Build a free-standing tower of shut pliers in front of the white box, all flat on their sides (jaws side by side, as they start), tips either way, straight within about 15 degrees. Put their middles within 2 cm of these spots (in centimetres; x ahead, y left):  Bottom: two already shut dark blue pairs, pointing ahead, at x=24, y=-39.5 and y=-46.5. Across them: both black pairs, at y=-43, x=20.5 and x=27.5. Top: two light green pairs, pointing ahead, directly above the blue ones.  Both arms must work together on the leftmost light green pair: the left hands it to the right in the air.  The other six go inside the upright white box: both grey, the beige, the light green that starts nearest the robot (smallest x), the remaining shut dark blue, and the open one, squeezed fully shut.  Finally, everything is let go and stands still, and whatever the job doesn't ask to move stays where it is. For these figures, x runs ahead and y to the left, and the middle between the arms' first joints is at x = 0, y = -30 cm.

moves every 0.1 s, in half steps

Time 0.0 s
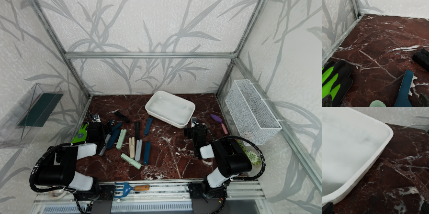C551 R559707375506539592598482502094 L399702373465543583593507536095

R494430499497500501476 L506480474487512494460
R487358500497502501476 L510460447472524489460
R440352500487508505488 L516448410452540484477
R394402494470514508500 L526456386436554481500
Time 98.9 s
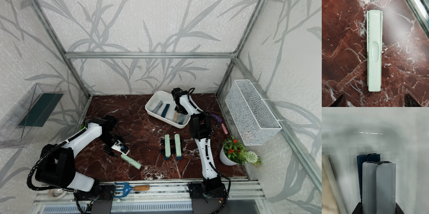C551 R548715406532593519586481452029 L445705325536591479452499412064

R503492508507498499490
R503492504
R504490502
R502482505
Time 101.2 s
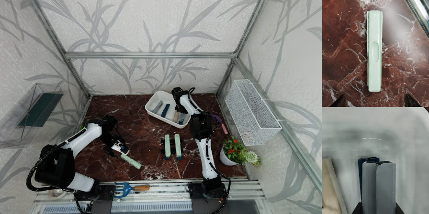C551 R549713407532592522586481453029 L445705325536591480452500412064

R500522500 L544532477488502483500
R500520500500500500514 L566548467485504475500
R501518498500500500513 L578554466483500470500
R501514498500500500512 L576556476486498473500
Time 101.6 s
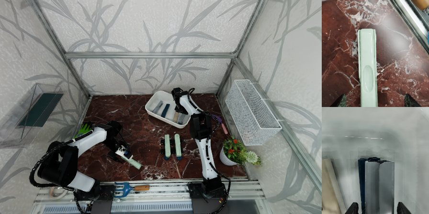C551 R549715407532592522586481453041 L452713318543586472448498415064

R501510498 L569554484491496478500
R501506498 L561550493497494483500
R501506498 L551548495499494488500
L537530502500494491500
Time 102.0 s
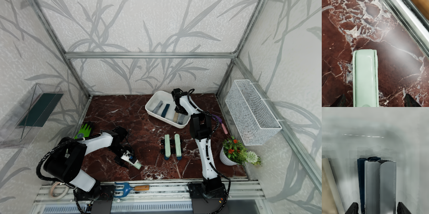C551 R549716407532592522586481453041 L460721314547583469447498415064

L524516509499494493500
L517504510499494493500
L511502505498496495500
R500496500 L509502500495496496500
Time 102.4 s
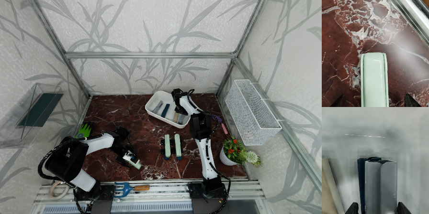C551 R549716407532592522586481453041 L461722316549583472449501414064

R500494500 L507502499495496497500
R500494500 L505502498495498497460
R500494500 L504502497496498498460
R500494500 L503500499498500499460
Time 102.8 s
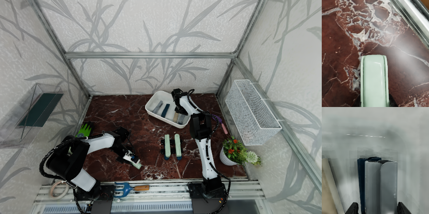C551 R549716407532592522586481453041 L462722315550581471450500413026

R500494500 L502500501500500500474
R500496500 L500500500500500500475
L500500500500500500475
hold
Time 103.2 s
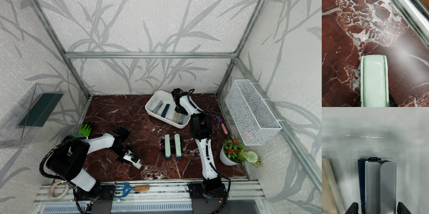C551 R549716407532592523586481453041 L462722316550581471450500413026

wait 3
R500442500 L499448502
R500384500 L499396502
R511370472501494503500 L519372535496484498490
R525408430495488502500 L537376562493468497490
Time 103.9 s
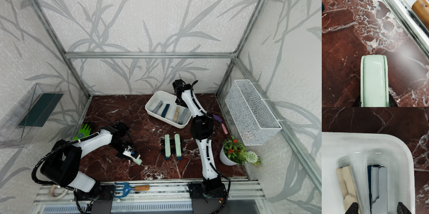C551 R549696408530590530587487452041 L465709320553581474453503412026

R545480369481480502500 L555416588480448495490
R547494365489474508500 L566450604473434496490
R545488377502470514517 L575464622472426493490
R541480395513470519517 L584462640478420490490
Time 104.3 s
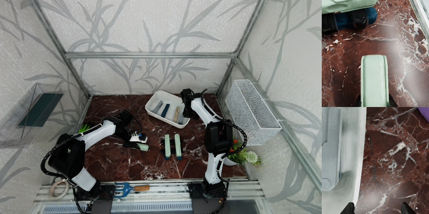C551 R557694382528593521591481463050 L472702333559578480477493403026

R534484405515468520508 L590452651485418484490
R531492402510466520500 L594448656489418481490
R530496399506464520500 L593448657492418480490
R530494395504462520500 L589448662494418480490
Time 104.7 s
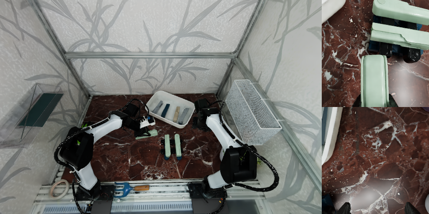C551 R567690359516594530596491475058 L487697356569573499518482403026

R524500407501464516500 L585448667498416481490
R516508419499466515500 L581446669502416481490
R506516441496472513500 L578444670507414481490
R500520453492476512500 L577440669509414480490
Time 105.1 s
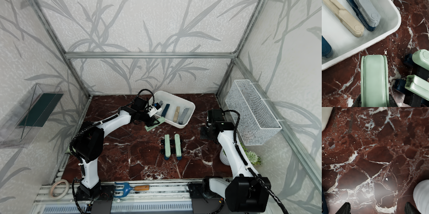C551 R572689345509593534599496486058 L500694376569569521550474417026

R493516477493482510500 L572438669512414479490
R489514490494486508500 L569436670515414478490
R488512501494490508500 L564440668517414479490
R488512501495494506500 L558444663517414479490
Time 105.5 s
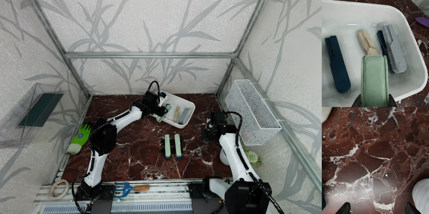C551 R572689343506594534600497491058 L513691398562564545574470440026

R490512502497496507500 L550468650518418482490
R492512503497496507500 L537494635516422485490
R492512503497498507500 L517530603511436490490
R496508505 L501554578510448494490
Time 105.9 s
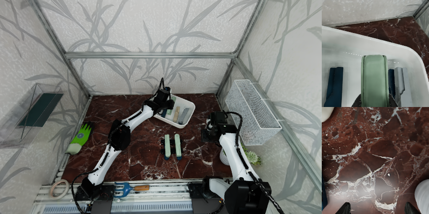C551 R572690342503594533600499493058 L523695414551558563586466462026

R496506503 L487576551508462497490
R498502504 L490574544515472496490
L494548541520478494490
L495530538521482492490
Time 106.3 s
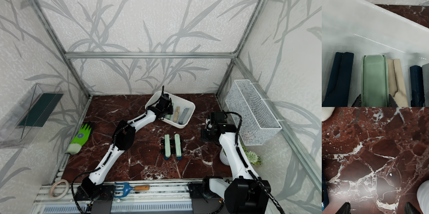C551 R571691343502595532600500493058 L522712416544562565590467471026

L496498536521486492490
L497474534521488492490
L499462535521488492490
L497466530520488494490
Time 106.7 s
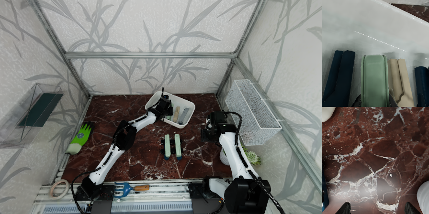C551 R571690343502595532600500493058 L522714416544561566590466472026

L495470529520488496490
L493472528517488497490
L495472524514490498490
L498478519512492499490
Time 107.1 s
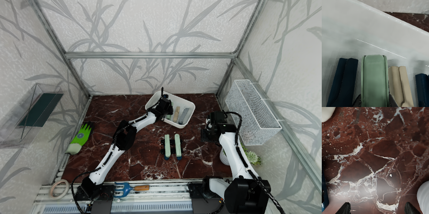C551 R571691343502595532600500493058 L522712419542557571590467473026

L498484513508496497490
L501488507
L503492504
hold
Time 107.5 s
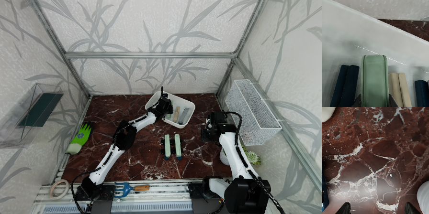C551 R571691343502595532600500493058 L522711420541554573590466474026

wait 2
L501508498
L501516498
L501516498499500502514
L501514498499502502514
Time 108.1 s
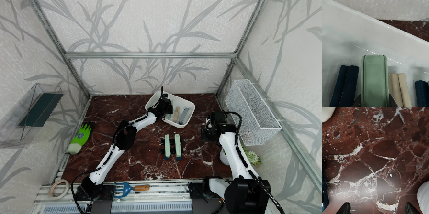C551 R571691343502595532600500493058 L522711420541554574590466474032

L499450497497500501512
L499382497
L472356471495502506500
L440360440490504511500
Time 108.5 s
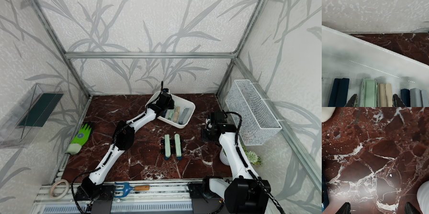C551 R571691343502595532600500493058 L522697420542552574590466473038

L400420399479508521500
L381448381480510524500
L370470378480512524520
L367484384482512525520
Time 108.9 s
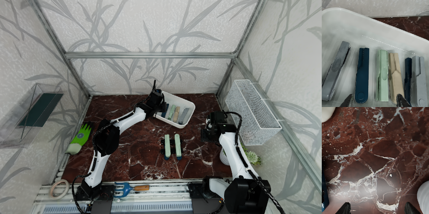C551 R571691343502595532600500493058 L504689403537564567593473474052

L372490383483512523511
L374494378483512523500
L376494374483512523500
L376494374480512524500
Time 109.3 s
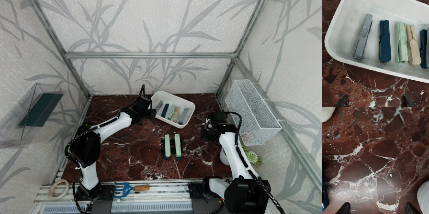C551 R571691343502595532600500493058 L485688386532572561594481473058

L374496374480512524500
L372502373477512525500
L370510367475510526500
L372514364474510527500
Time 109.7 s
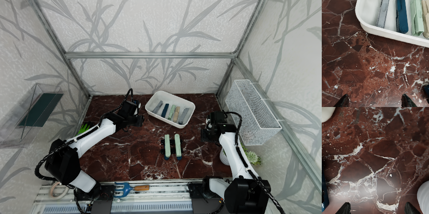C551 R571691343502595532600500493058 L466685370526579556595488472058

L372518359472510526500
L371520357472510526500
L384528367473510525500
L398538378472510522500
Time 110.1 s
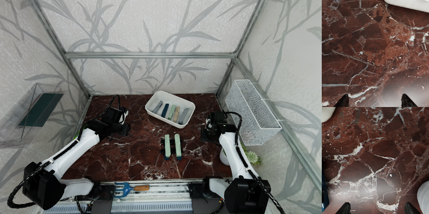C551 R571691343502595532600500493058 L449684356519584552596496473058

L424546399474510518500
L441546414475510515500
L467536435480508510500
L481526451484508506500
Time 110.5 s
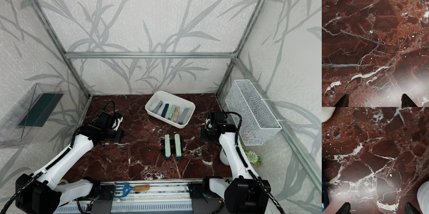C551 R571691343502595532600500493058 L440688347513588545596501471058

L489520462488506503500
L490518464489504504500
L490518464488504501500
L490516466490504502500
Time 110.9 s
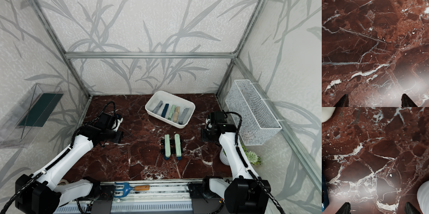C551 R571691343502595532600500493058 L439689345513589544595501469058

L491514472490502502500
L495508482493502501500
L498504490
L500502496
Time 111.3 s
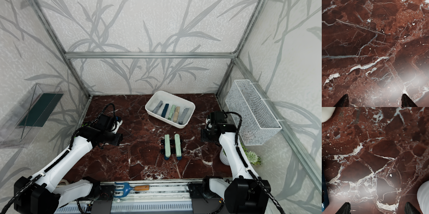C551 R571691343502595532600500493058 L439690342513591540595500468058

hold
hold
hold
hold
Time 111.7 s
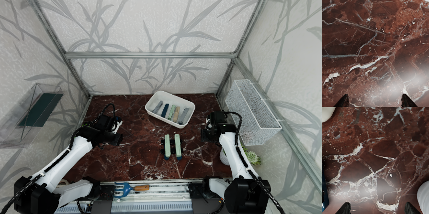C551 R571691343502595532600500493058 L439690342513591540595500468058

hold
hold
hold
hold
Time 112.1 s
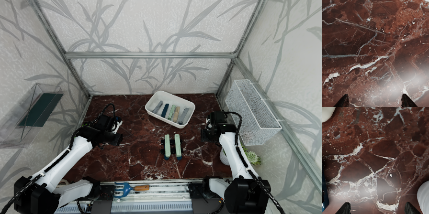C551 R571691343502595532600500493058 L439690342513591540595500468058

hold
hold
hold
hold
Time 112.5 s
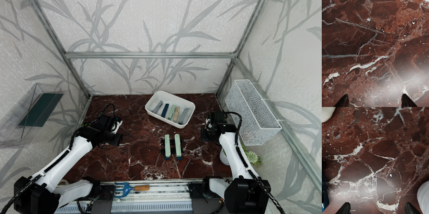C551 R571691343502595532600500493058 L439690342513591540595500468058

done
